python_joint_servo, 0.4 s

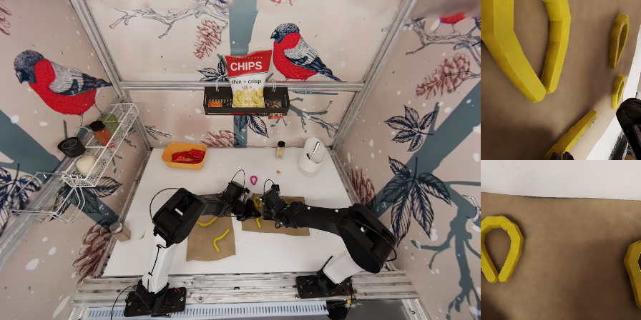R joints 37 88 40 -13 22 36, 304 -160 45, 57 -4 -82, -10 -99 -2, 0. L joints -40 125 69 7 42 -52, 294 -99 20, -7 -82 -57, -6 -57 82, 0. Camera -112 35 858, 67 -7 -74, -8 -100 2
right.servo_j([0.645, 1.542, 0.700, -0.230, 0.387, 0.622])
right.gripper.move(0.000)
left.servo_j([-0.704, 2.178, 1.198, 0.121, 0.742, -0.904])
left.gripper.move(0.000)

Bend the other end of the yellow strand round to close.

right.servo_j([0.635, 1.572, 0.677, -0.207, 0.376, 0.605])
left.servo_j([-0.706, 2.183, 1.202, 0.108, 0.731, -0.902])
